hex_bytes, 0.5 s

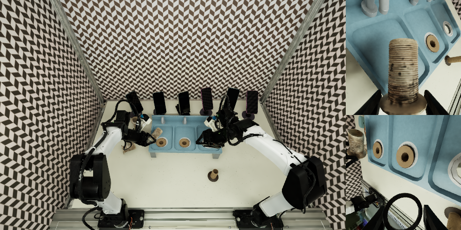R 134 719 407, -64 76 10, 77 63 10, 47. L -122 755 452, 68 70 23, 68 -48 -56, 56. Camera 892, -1 78 63, 100 1 0

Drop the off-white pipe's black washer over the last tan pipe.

6A78CC7EF68697874EA796D85B76AD9BE7337DB99C
